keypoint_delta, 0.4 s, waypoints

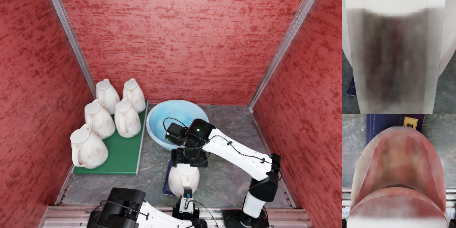R 88 642 290, -2 100 1, 100 2 -1, 89. L 81 755 186, 4 56 83, 100 2 -6, 23. Camera 867, 2 74 67, 100 -3 0

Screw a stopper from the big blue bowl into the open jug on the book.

R502499498501498501492500501 L499500500477500501524500498
